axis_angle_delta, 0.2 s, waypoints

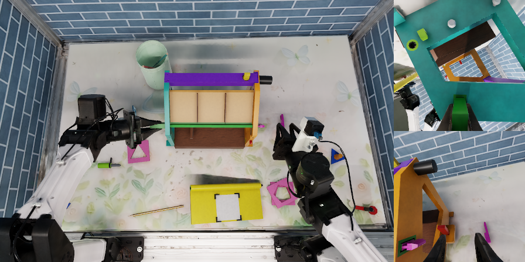R 346 -225 175, 93 8 -36, 0 -98 -22, 35. L 362 150 161, 24 -86 -46, 88 -1 48, 14. Camera 154 18 868, 26 2 -97, -1 -100 -2

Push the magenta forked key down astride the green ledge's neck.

right position: 1.2 -1.3 -4.2; rotation: -0.86 -0.42 0.27 5.8; gripper: 3.6
left gripper: 0.9
